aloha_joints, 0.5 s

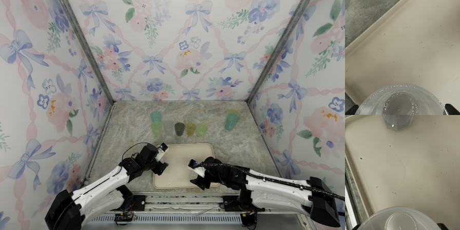R joints 64 56 29 -21 -2 -1, 115 -54 89, 24 61 -76, 91 -41 -3, 71. L joints -41 53 28 -25 1 3, 196 126 89, 46 -44 -77, -70 -72 -1, 83. Camera -123 58 873, 64 1 -77, 1 -100 0
[-0.707, 0.931, 0.494, -0.429, 0.020, 0.053, 0.90, 1.116, 0.977, 0.498, -0.369, -0.041, -0.023, 0.77]

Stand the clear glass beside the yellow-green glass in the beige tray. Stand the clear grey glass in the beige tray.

[-0.714, 0.933, 0.490, -0.387, 0.013, 0.040, 0.46, 1.113, 0.996, 0.469, -0.304, 0.001, -0.019, 0.33]
